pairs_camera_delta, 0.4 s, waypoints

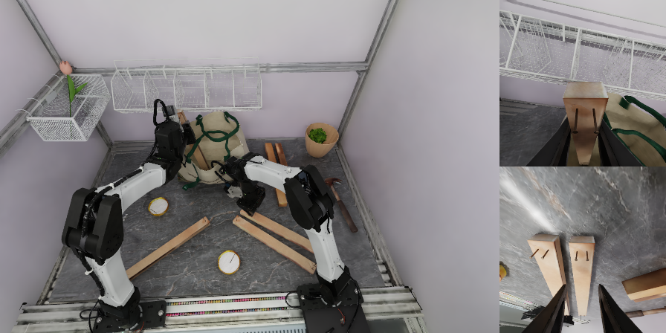R 15 163 895, 12 69 71, 51 -66 55, 45. L -243 -153 858, -5 -67 74, 98 -16 -7, 32. Camera 855, 2 -64 -77

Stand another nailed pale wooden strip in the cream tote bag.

R: position x=-5 y=+27 z=+33 rotation rx=-0.1 ry=-0.4 rz=-0.1 grip=+1 | L: position x=+0 y=+0 z=+0 rotation rx=+0.0 ry=+0.0 rz=+0.1 grip=-32
